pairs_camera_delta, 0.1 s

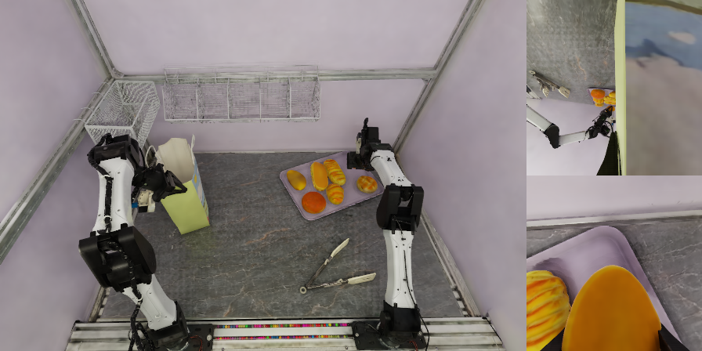R 401 -50 1117, 6 13 99, 100 4 -6, 59. L -249 42 794, 58 29 76, -46 -66 60, 2. Camera 881, 0 -64 -77

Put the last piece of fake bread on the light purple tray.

R: position x=-2 y=+11 z=+15 rotation rx=-0.4 ry=-0.7 rz=-0.1 grip=-23 | L: position x=+0 y=+0 z=+0 grip=-2
